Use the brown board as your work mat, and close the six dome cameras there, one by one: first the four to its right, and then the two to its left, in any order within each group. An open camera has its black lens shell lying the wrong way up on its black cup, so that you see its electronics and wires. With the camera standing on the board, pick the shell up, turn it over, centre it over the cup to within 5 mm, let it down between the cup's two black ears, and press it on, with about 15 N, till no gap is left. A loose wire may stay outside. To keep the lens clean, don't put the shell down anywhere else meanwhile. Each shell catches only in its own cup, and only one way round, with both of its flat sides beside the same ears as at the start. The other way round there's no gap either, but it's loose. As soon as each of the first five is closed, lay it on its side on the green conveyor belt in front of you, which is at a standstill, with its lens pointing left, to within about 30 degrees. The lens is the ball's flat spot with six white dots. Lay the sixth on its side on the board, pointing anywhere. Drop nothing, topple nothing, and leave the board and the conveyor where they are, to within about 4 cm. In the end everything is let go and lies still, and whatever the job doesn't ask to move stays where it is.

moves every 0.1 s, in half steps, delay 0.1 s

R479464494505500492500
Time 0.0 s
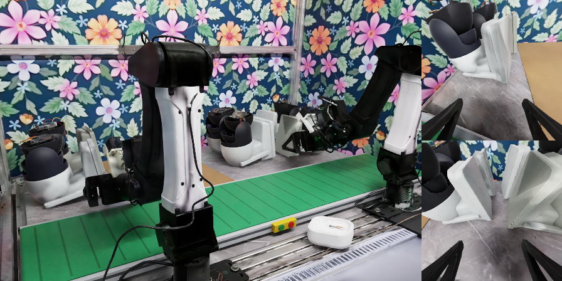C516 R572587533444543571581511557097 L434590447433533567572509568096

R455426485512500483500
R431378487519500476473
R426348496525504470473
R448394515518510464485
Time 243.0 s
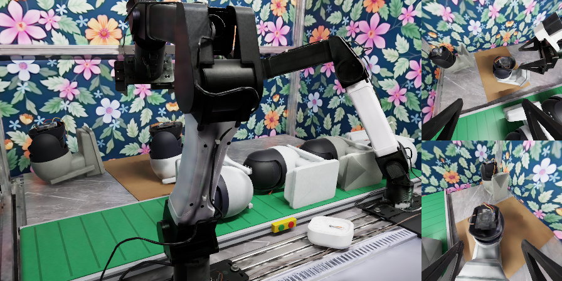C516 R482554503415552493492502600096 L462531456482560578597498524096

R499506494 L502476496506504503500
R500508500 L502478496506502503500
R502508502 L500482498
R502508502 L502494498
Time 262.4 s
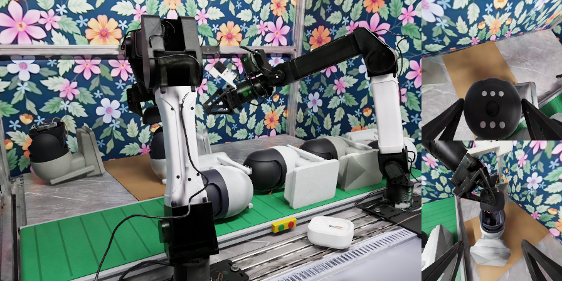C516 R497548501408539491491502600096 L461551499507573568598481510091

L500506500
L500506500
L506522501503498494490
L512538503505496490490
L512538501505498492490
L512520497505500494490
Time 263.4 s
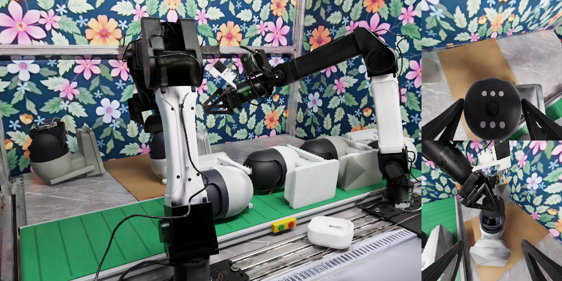C516 R497548501408538491491502600096 L461557500508573568597479512091

L509490495
L507490495
L506504497
L506522499
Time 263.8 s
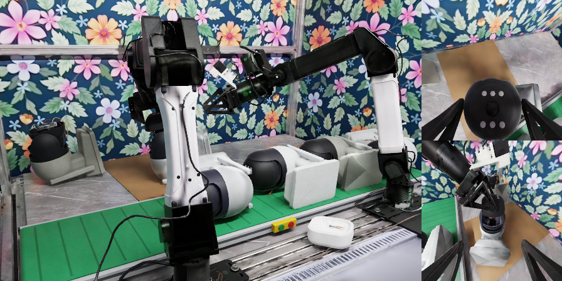C516 R497548501408538491491502600096 L462556500508571570597478511091

L506526499
L502518502
L500504504
hold
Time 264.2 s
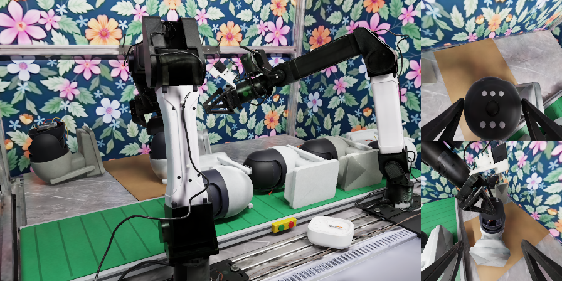C516 R497548501408538491491502600096 L463558500509571570597478511091

L498504500
L498504500
L498504500
L498504500
L498504500
L498504500
L498504500
L498504500
L500504500
L502516500
L504528500
L506536501
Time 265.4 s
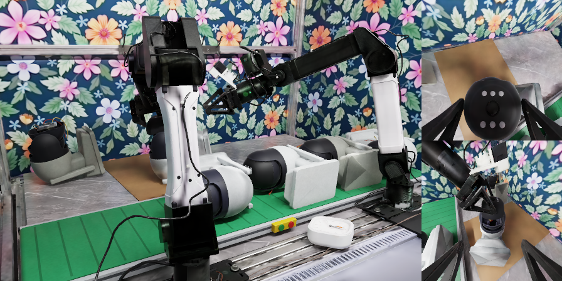C516 R497548501408538491491502600096 L463559500509571570597478511091

L506536501
L504520504
L502510502
L500504502
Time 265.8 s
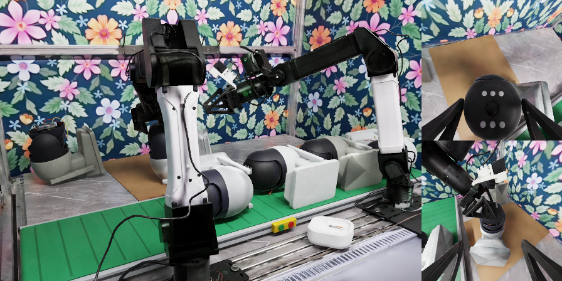C516 R497548501408538491491502600096 L464564499509571569597477510091

L500504502
L500504500
L500504500
L508544483484498498490
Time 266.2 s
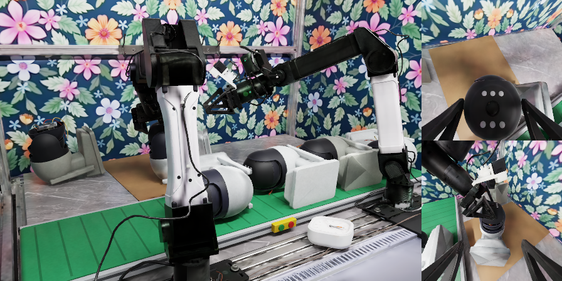C516 R497548501408538491491502600096 L464564500509571570597477510091

L514584465470498495490
L524618442455500489490
L539646420442502482490
L545668396426502478490
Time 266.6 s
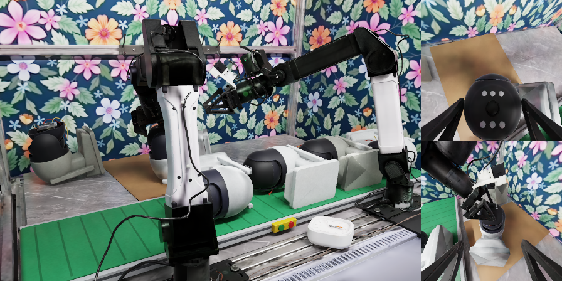C516 R497548501408538491491502600096 L463566499507572569597479512091

L553692375412502475490
L559706357404502472490
L565718342397504469490
L569730324389504468490
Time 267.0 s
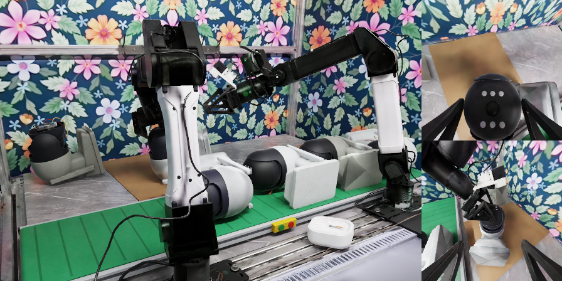C516 R497548501408538491491502600096 L464567499507572569597479512091

L575740309379504465490
L578748299373504462490
L581754287369504462490
L566714334393504469490
L549670378420502475490
L535628415442502482490
L521580454465502488490
L512516483488502495490
L505456513512502501490
L505454513512502501490
L503454512512502501490
L505466507508502501490
L508480501502502498490
L508480501
L508480503
L508480503
L508480503
L508480503
L508480503
L508480503
L508480503
L506482503
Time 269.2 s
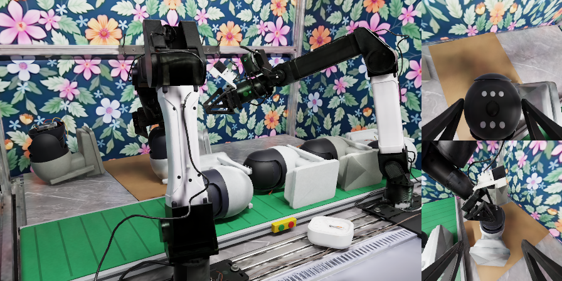C516 R497548501408538491491502600096 L464567499507573568597479512091

L504484502
L500486502
L500486502
L500486502
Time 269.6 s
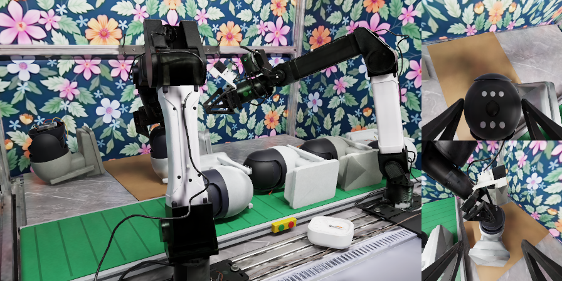C516 R497548501408538491491502600096 L465567499508573568597479512091

L500488502
L500488504
L500488504
L498488504
L498490502
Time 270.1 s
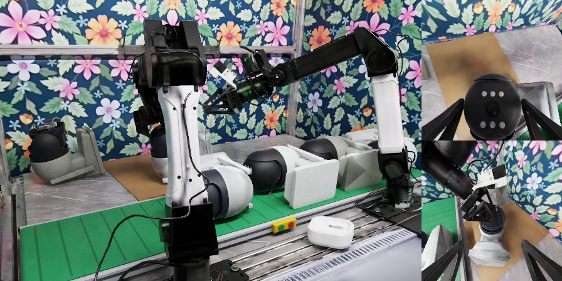C516 R497548501408538491491502600096 L465566499509573568597478511091

L498492504
L498492504
L496494504
L496494504
L496494504
L498494504
L498496504
L496496504
L496496504
L498498504
L498496504
L498498504
L496498504
L496498502
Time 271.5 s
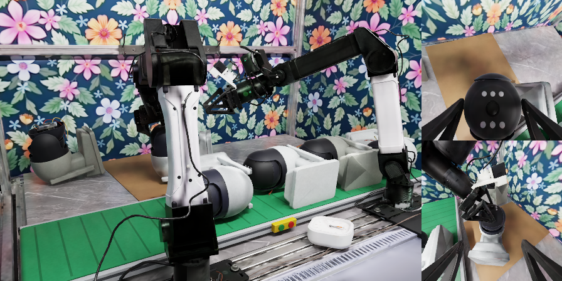C516 R497548501408538491491502600096 L466565499509572569597477511091

L496498502
hold
hold
hold
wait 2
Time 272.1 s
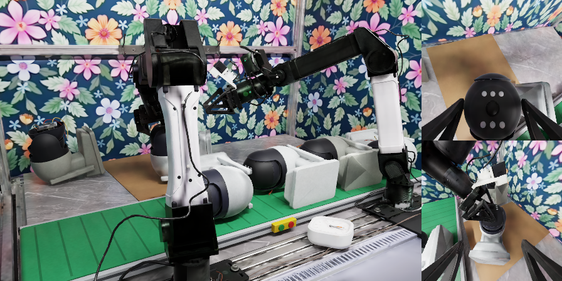C516 R497548501408538491491502600096 L465565500509572569597478511091

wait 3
R528486505499512492500 L501534490490500499490
R555472510497524486500 L500566480480500496490
R599450517496540477500 L508602459465500490490
R628438524495550471500 L517638437449500487490
R648448530493554469500 L522656422441502484490
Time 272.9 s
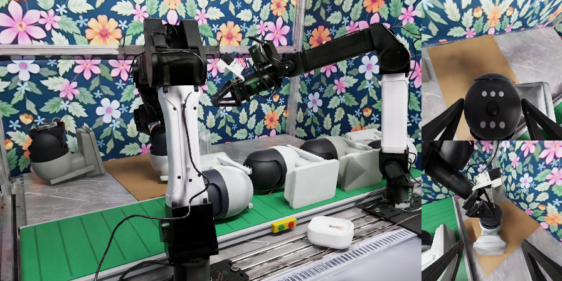C516 R505540502409541500500501600096 L465565500508572569597478511091

R654466530489554467500 L528674408432502481490
R644484529489550469500 L519640434447502484490
R632490526489544471500 L510604459465502490490
R603494519490534477500 L502562480483500494490
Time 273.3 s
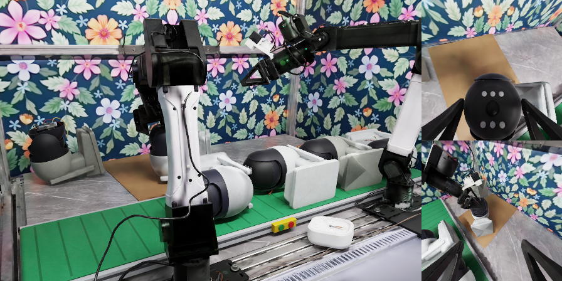C516 R528528505415549521524500597096 L465565500508572569597478511091

R581492517492528481500 L494520501498500500490
R547498511493518487500 L494522501498502500514
R525502509495512491500 L494524501498502500506
R512504505497508494500 L489492491496500500505
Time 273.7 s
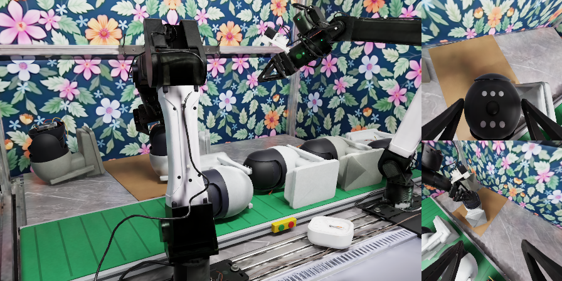C516 R539526507422555529535500594096 L464564501507570571597479511093

R505500507498506496500 L489470473490502497500
R503498506498506496500 L513464439494502497500
R503496506498506498500 L534476407498502498500
R501496506 L583540382498502498491
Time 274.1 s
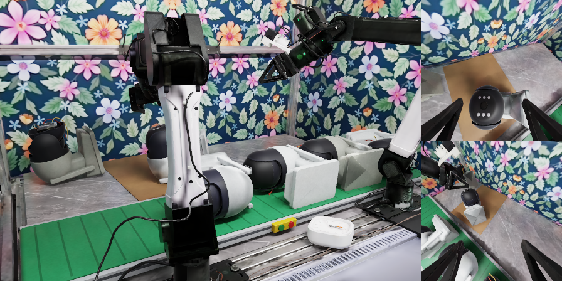C516 R540527507423556530537500593096 L463546500504559581598482508096

R500500504 L613592385500504496491
R498502504 L625644417496502496482
R498504502 L614660448494500495483
R496504502 L572646489494494495489
